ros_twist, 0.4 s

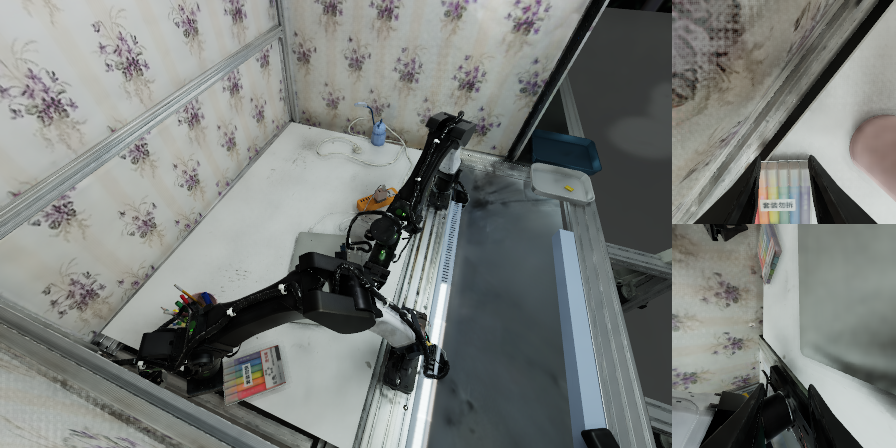R 133 241 77, 8 85 -52, 11 -53 -84, 45. L 409 542 56, 26 19 -95, 62 -78 1, 48. Camera 82 574 770, 23 -59 -77, -93 -36 0

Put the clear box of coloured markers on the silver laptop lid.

right_twist: {linear: {x: 0.000, y: -0.001, z: -0.001}, angular: {x: 0.00, y: 0.01, z: 0.00}}
right_gripper: {position: 0.045}
left_twist: {linear: {x: -0.002, y: -0.001, z: -0.001}, angular: {x: 0.00, y: 0.00, z: 0.00}}
left_gripper: {position: 0.047}
